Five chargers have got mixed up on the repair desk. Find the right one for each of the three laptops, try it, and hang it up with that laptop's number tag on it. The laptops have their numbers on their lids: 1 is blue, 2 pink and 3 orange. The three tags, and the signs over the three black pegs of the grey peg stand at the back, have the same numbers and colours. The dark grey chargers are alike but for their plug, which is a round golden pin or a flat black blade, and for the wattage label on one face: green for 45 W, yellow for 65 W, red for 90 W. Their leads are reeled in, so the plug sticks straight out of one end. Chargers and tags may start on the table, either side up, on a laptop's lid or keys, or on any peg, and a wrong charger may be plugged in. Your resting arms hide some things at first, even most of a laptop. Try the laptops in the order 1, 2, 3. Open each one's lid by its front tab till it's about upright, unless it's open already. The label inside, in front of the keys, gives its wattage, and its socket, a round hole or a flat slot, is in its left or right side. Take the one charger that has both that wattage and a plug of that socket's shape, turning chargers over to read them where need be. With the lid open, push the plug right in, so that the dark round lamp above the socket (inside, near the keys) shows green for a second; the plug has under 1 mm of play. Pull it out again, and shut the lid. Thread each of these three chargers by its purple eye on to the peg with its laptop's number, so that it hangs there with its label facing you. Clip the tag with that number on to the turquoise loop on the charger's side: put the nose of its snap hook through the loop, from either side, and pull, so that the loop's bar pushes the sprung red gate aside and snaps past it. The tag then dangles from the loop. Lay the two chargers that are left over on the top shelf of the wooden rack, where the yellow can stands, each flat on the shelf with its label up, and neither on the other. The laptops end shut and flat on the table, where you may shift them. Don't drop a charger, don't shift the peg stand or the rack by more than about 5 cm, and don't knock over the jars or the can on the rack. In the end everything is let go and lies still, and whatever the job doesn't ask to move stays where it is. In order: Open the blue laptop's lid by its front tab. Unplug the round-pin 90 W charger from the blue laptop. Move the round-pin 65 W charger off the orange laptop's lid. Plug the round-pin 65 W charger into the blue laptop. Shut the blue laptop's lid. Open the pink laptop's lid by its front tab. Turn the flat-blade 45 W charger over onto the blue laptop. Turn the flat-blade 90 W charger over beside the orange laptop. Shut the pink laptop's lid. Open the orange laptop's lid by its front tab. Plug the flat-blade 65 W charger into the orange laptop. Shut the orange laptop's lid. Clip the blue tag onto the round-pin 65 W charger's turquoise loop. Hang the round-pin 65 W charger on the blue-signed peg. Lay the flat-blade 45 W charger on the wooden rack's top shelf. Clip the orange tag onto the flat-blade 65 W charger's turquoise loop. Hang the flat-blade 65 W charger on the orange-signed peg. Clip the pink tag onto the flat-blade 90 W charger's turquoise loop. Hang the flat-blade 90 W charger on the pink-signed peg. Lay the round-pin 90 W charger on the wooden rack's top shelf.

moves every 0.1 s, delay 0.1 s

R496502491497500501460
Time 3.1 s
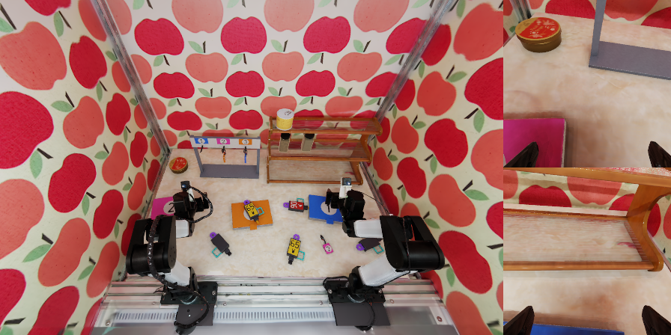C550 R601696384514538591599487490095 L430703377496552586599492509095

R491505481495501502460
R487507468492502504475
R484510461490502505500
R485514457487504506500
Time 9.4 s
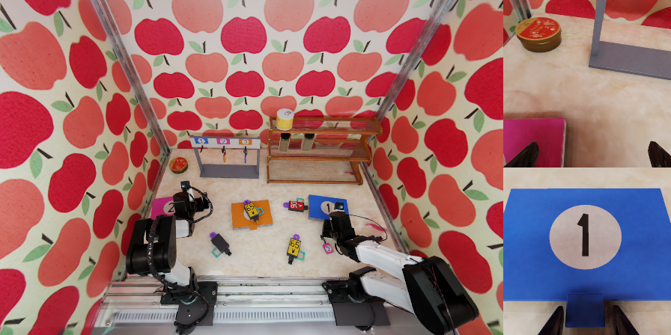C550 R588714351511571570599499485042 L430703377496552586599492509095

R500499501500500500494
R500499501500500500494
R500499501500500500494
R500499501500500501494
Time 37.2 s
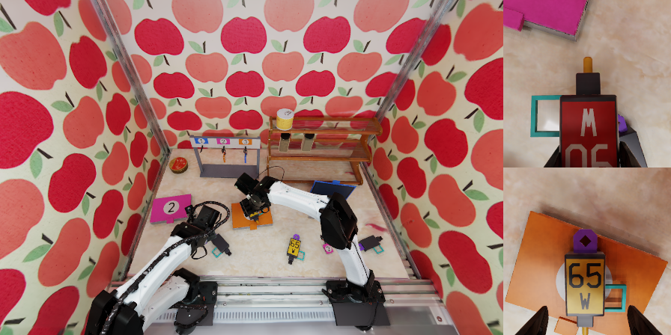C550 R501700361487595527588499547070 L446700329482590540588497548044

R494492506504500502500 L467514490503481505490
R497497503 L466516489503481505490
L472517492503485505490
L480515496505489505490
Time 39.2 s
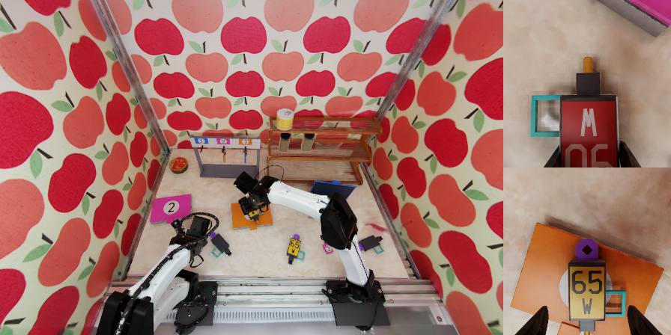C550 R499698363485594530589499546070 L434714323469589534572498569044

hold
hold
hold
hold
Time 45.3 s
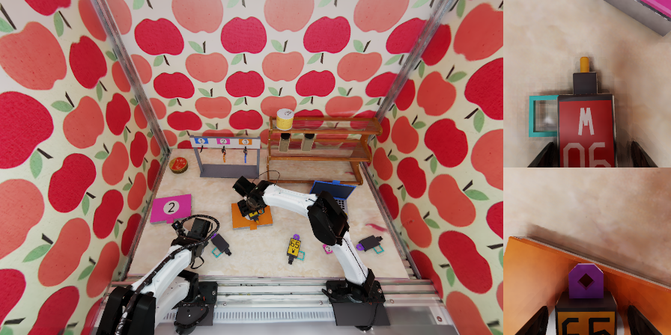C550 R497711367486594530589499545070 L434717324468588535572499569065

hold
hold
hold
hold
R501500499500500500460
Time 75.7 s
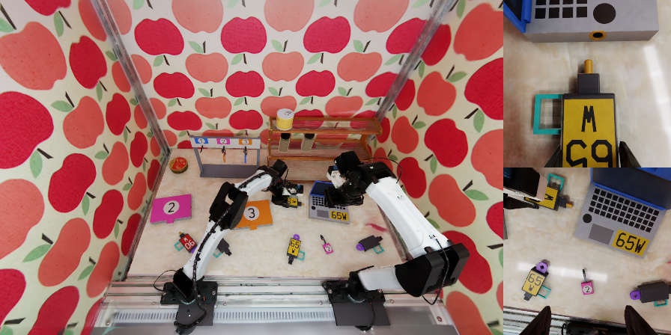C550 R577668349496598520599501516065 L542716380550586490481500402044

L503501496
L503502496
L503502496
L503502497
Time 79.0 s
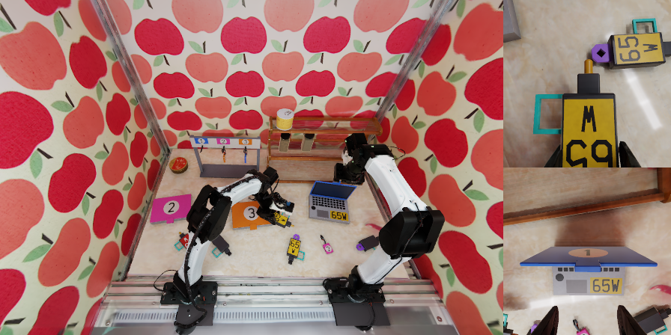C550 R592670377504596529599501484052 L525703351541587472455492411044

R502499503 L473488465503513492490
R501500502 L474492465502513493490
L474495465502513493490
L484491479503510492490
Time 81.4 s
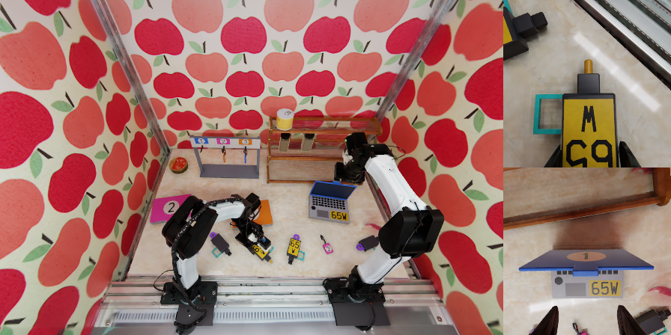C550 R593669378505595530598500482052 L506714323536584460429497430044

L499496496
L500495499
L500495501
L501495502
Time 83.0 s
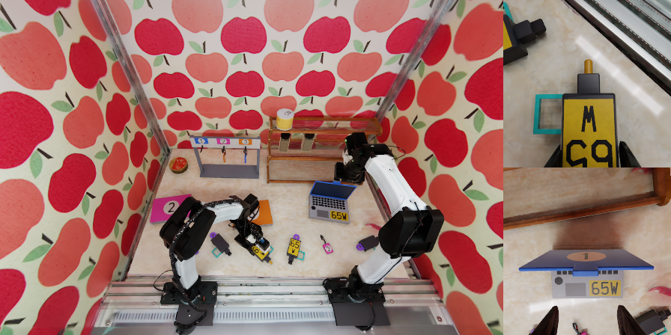C550 R593669378505595530598500482052 L506714322539583460428500430044

L499510500
L499509499
L499509499
L498508499499500502522
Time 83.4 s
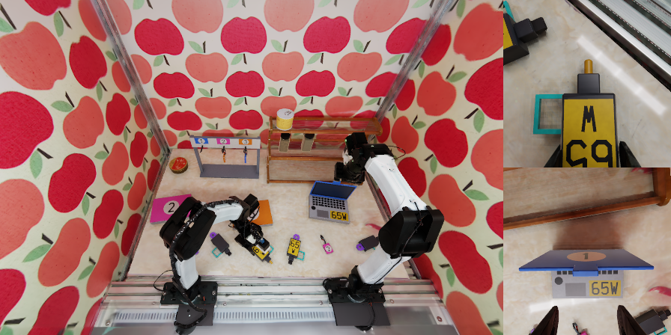C550 R593669378505595530598500482052 L506715323539583461428501430044

L498508499498500502522
L498508498498500502520
L498508499
L498507499
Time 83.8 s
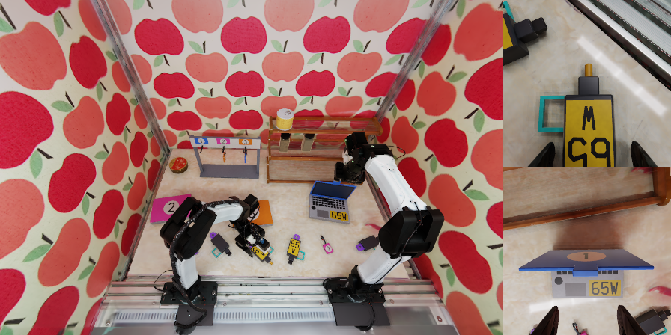C550 R593669378505595530598500482052 L506715323539583461428501430065

L498505499
L499502500
hold
hold
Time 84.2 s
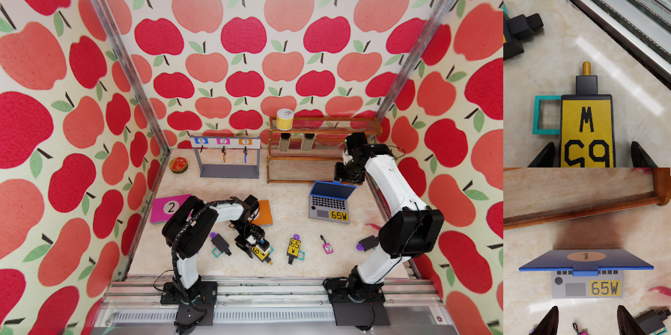C550 R593669378505595530598500482052 L506716322539583460428499430065

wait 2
R500504503
R501509505499500500500
R501516510498499500500
R500520513
R501520513499499500500
R501515510
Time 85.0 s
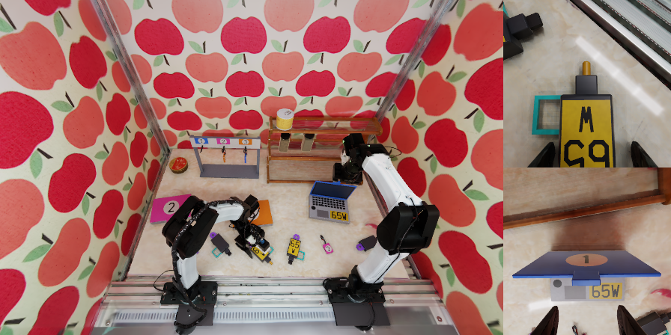C550 R593674380506596528598499482052 L506716322538583460428499430065

R501514507
R501515505
R502517504
R502517504
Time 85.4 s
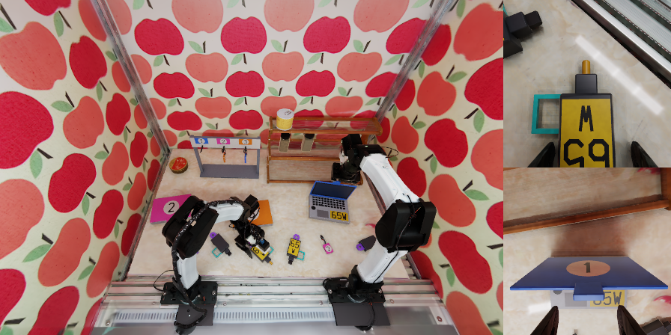C550 R593676382506596529598500483052 L506716322538583460428499430065

R502515503
R502515503
R502515503
R502514502
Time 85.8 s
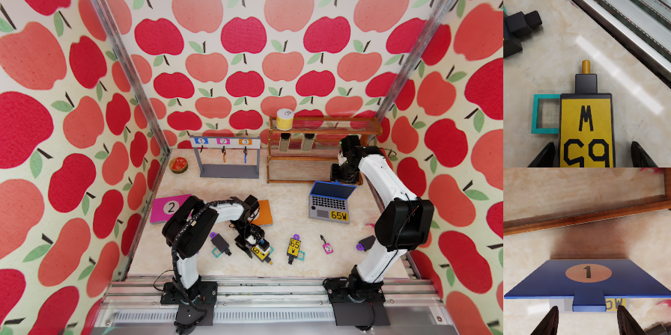C550 R593678383506596529599499483052 L506716322538583460428499430065

R502512501
R502509500
R502508499
R502508499
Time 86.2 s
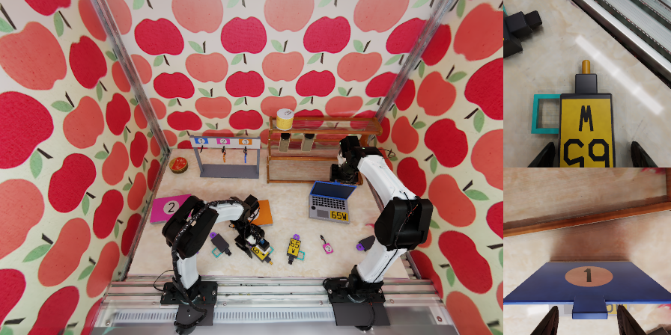C550 R593679384506596529599499483052 L506716322538583460428499430065

R501507499
R501504500
R500502500
hold
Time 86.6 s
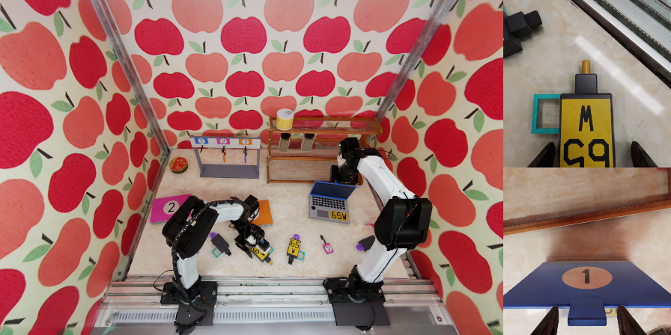C550 R593681384506596528599499483052 L506716322538583460428499430065

hold
hold
R500500499499500501460
R500500499499500501460
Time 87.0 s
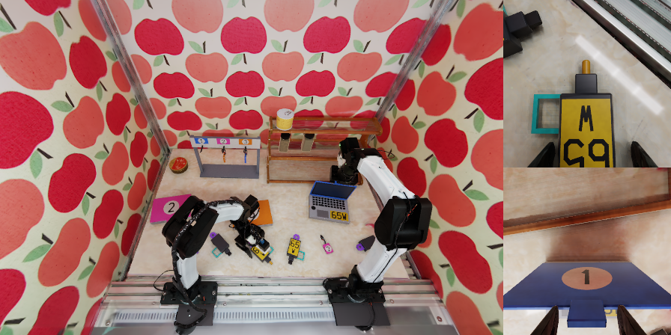C550 R593681384506596528599499483042 L506716322538583460428499430065

R500500500499500500468
R500500499499500500471
R500500499499500500471
R500500499499500500471
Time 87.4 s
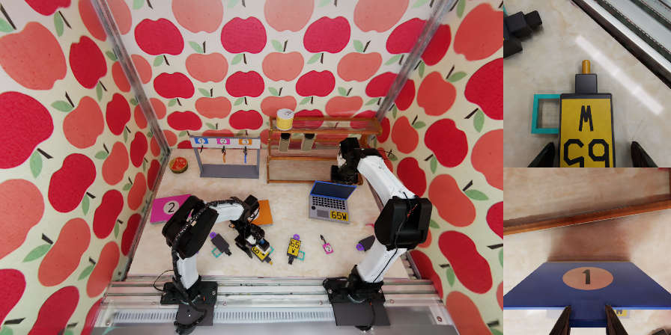C550 R593681384505596528599500483030 L506716322538583460428499430065

hold
hold
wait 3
R498501491507500499490
R495502483514500497490
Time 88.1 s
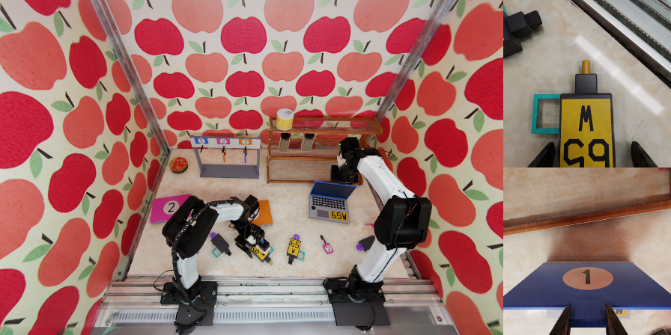C550 R593681384505596528599500483030 L506716322538583460428499430065

R494504476521500496490
R494505476523500496490
R495507477524501496490
R495509478524501496490
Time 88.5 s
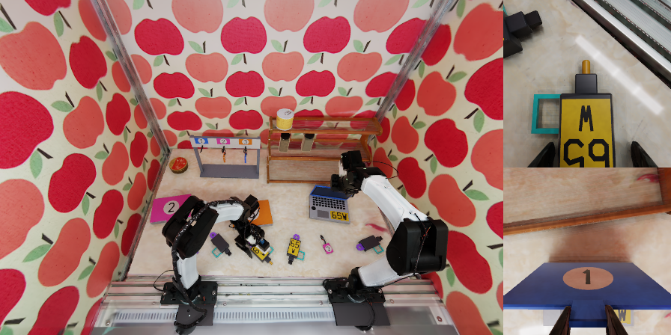C550 R592682377508587548599500484030 L506716322538583460428499430065

R495510480522501496490
R496510483520502497490
R496509486516502497490
R497507491511501498490
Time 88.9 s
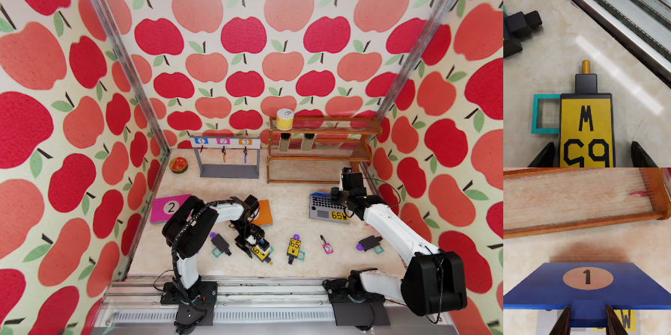C550 R591685369511573568599500484030 L506716322538583460428499430065

R498506493509501498490
R498507493508501498490
R498508493509501498490
R498508493510501498490
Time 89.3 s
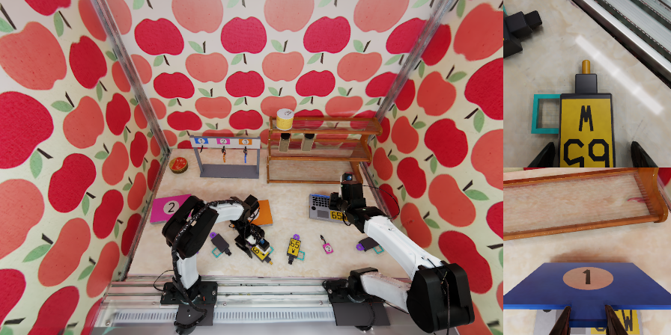C550 R591686367512568573599500484030 L506716322538583460428499430065

R498508493510501498490
R498508493509501498490
R498506496506501499490
R499504498504501499490
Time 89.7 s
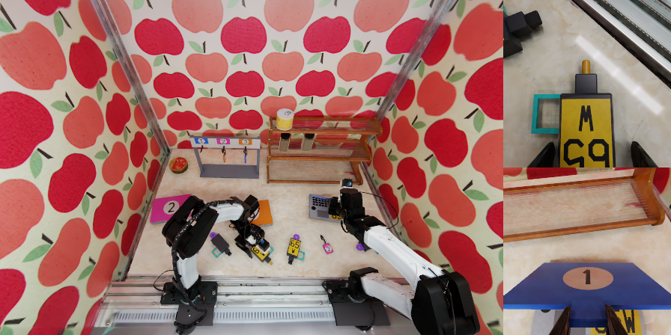C550 R590688365513561578599500484030 L506716322538583460428499430065

R499503499
R499503498
R499503498
R499503498
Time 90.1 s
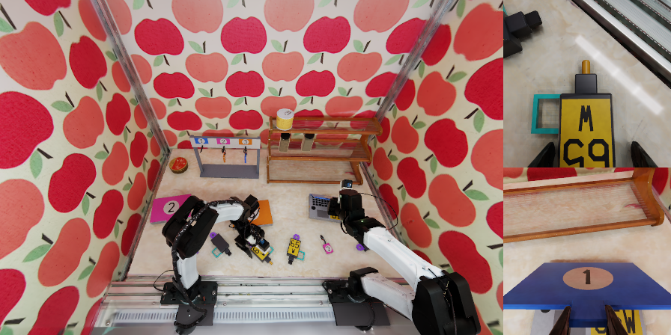C550 R590688365513560579599500484030 L506716322538583460428499430065

R499503499
R500502499
R500502499
R500502499
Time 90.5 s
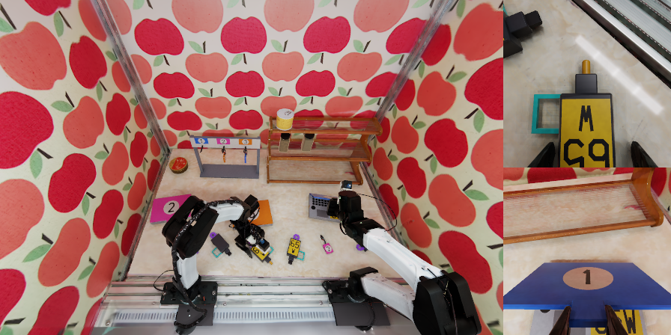C550 R590688365514559580599500483030 L506716322538583460428499430065

hold
hold
hold
hold
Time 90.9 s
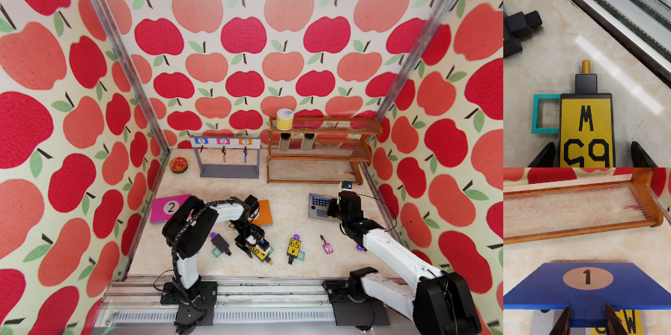C550 R590688365514558580599500483030 L506716322538583460428499430065

R499507493498500500507 L496491504
R498513487497500501500 L493483508
R497519482495500501500 L486471512500497500495
R497525479493500501500 L480463513501495499495
R497521482493500501500 L482468508501496499494
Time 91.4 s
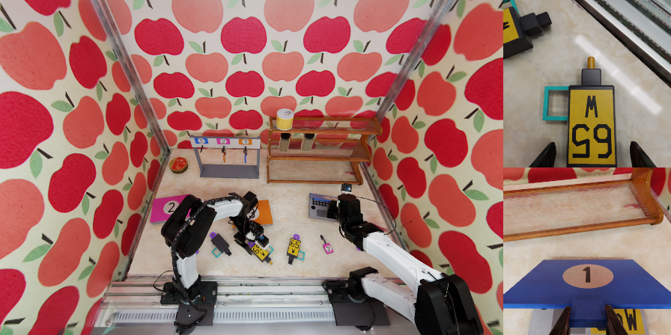C550 R589691362514558580599500483030 L503711326539583460431498428061

R498524483492500501500 L478475504502491499494
R497527482491500501500 L474484502501485499494
R497532480490499502500 L468488502501479499495
R497535480489499502500 L467489503500475498500
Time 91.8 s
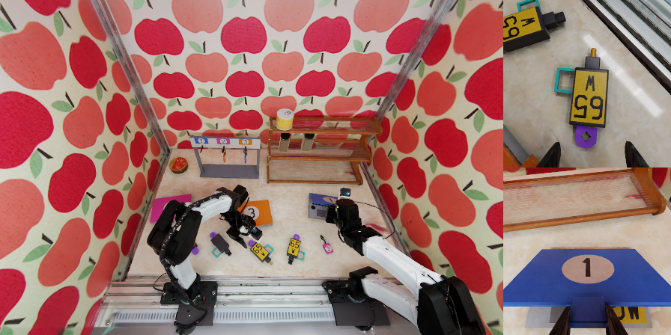C550 R589695360514559579599500483030 L497705328544583466438500421054

R498533483490500502500 L469491506501474497500
R498531487492501503500 L471492508502473497500
R499529490493501502500 L472492508502473496500
R500527493495501502500 L474491508502473495500
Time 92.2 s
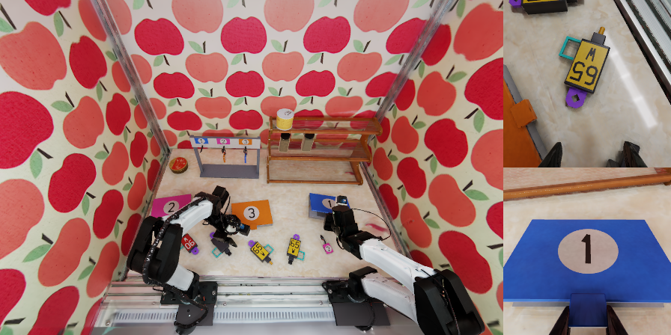C550 R588705355513567574599499484030 L485702329551584479461501408052

R501525497497501502500 L473491508502473495500
R501524499498501502500 L473491508502473495500
R501514500 L473491508502474495500
R500506501 L473491508502474495500
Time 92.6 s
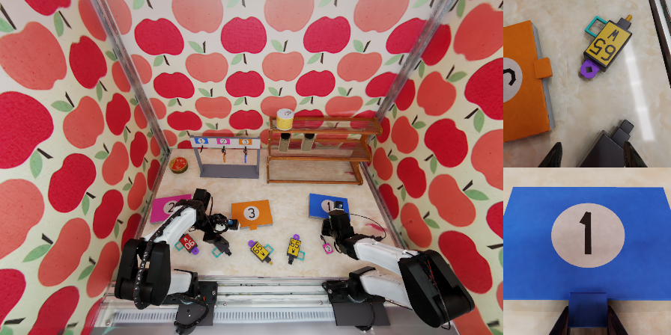C550 R588714353512570570599499484030 L474700331556583497489503401052

R500502499 L473492507502474495500
R500502499 L473493506502474495500
R500502499 L473494505502474495500
R500502499 L473495505502474495500
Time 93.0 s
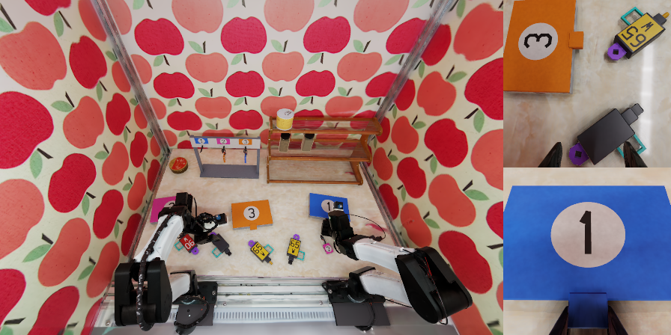C550 R588715353512570571599499484030 L463697334556581515518505402052

R500502499 L472497506502474495500
R500503499 L472499506502474495500
R500503499 L472500507502474495500
R500502499 L472501509503474496500
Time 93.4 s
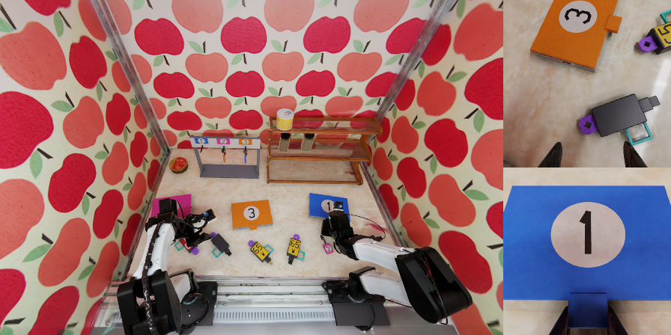C550 R588715353512570571599499484030 L453696334552580530545505411052

R500502499 L471502510504474496500
R500503499 L469503511505474497500
R500503499 L468504511505474497500
R500503499 L468503512506474498500
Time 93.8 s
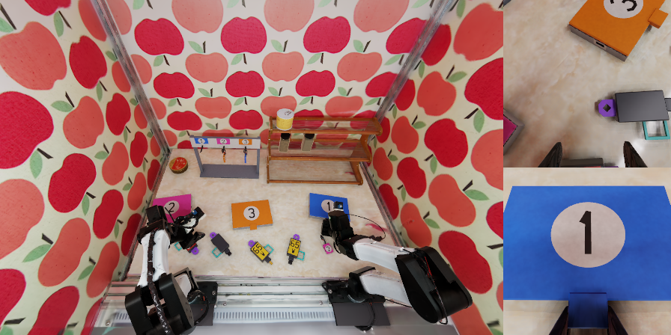C550 R588715353512569571599499484030 L443698335544579543568503427052

R500503499 L467504513506474498500
R500502499 L465504513506473499500
R500502499 L463504514506472499500
R500502498 L462504513506472500500
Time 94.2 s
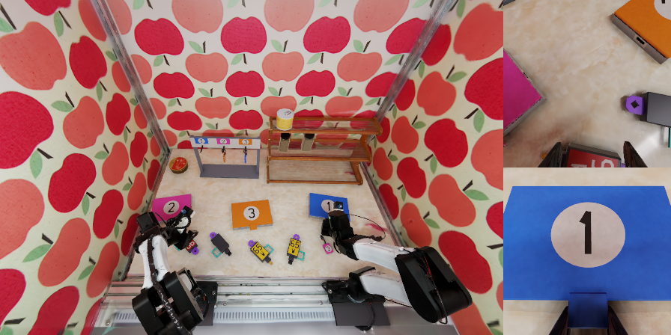C550 R588715353512569571599499484030 L434700336534577554585500447052

R500503498 L460504513506472501500
R500502498 L458504513505471502500
R500502498 L457504513505470503500
R500503498 L458503512505471503500
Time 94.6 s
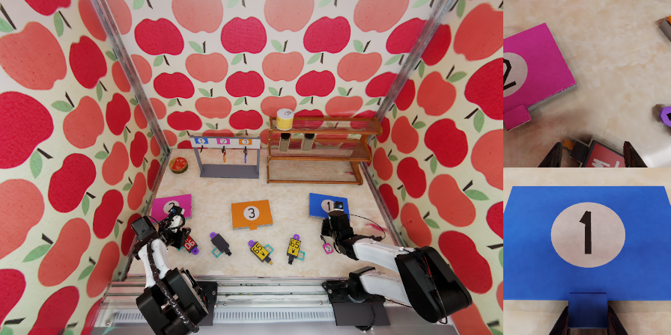C550 R588715353512569571599499484030 L425702337520576562596498471052

R500503498 L465502510505477503500
R500503498 L467500509505480503500
R500502498 L470499508505482503500
R500503498 L472499507504483504500
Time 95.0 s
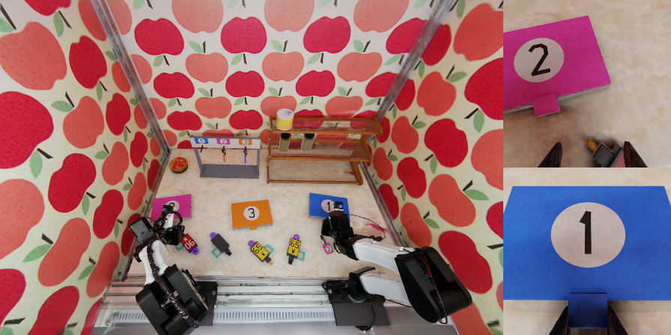C550 R588715353512569571599499484030 L417704339508575565600497491052

R500502498 L475499506504485504500
R500502499 L478499506504487504500
R500502499 L479499505504488504500
R500502498 L480499504504489504500
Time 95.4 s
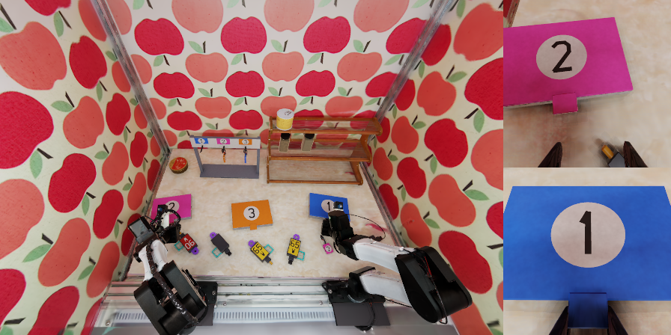C550 R588715353512569571599499484030 L413705340501575566600496503052

R500502498 L480498504504489504500
R500503498 L481498504504490505500
R500503498 L484498504504492505500
R500502499 L487497503504494505500
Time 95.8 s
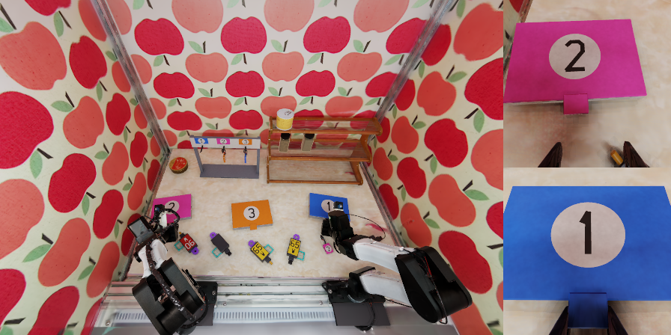C550 R588715353512569571599499484030 L410706340496575566599496510052

R500502499 L489497503504495505500
R500502498 L490496503504496505500
R500502498 L491497502503497505500
R500502499 L491496502503497505500
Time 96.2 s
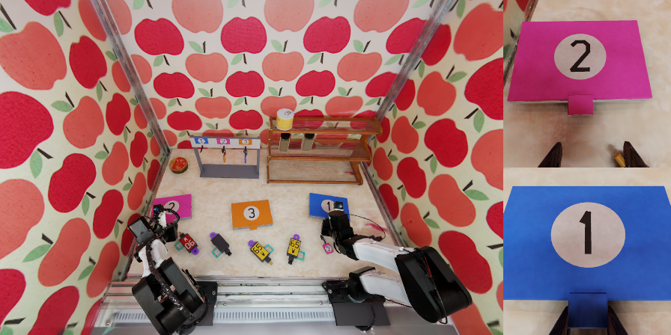C550 R588715353512569571599499484030 L409706340494575566599496513052

R500502499 L492496502503498504500
R500503498 L493495503503498504500
R500503498 L495495503503499503500
R500502499 L497497502
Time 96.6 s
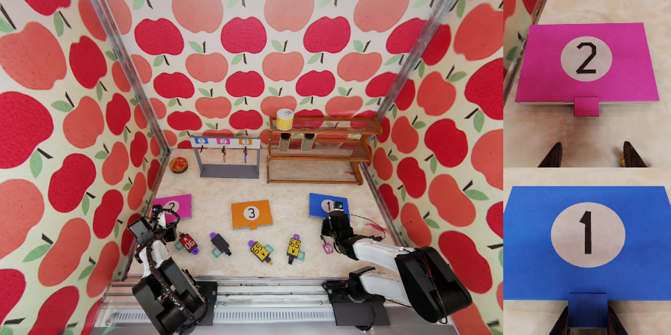C550 R588715353512569571599499484030 L408705340491574567599499515052

R500503498
R500502498
R500502498
R500503498
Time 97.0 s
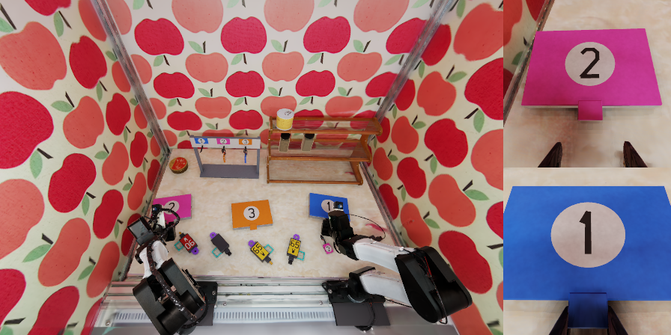C550 R588715353512569571599499484030 L407705341489573568599501515052

R500502498
R500503498
R500502498
R500502498498501501522
R500503498498501501522
R500501500499501501514
R499496504
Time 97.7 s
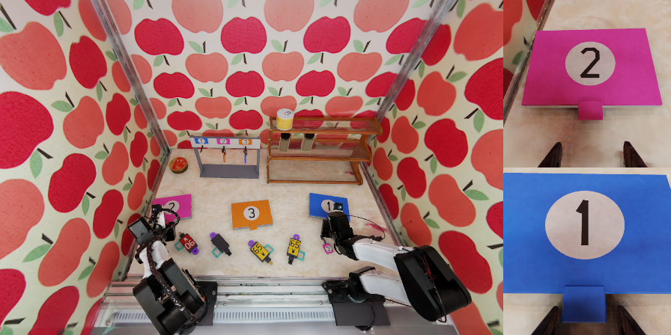C550 R589717352513571569599498483051 L407705341489573568599501515052

R499496504
R498496504
R498496504
R499496504
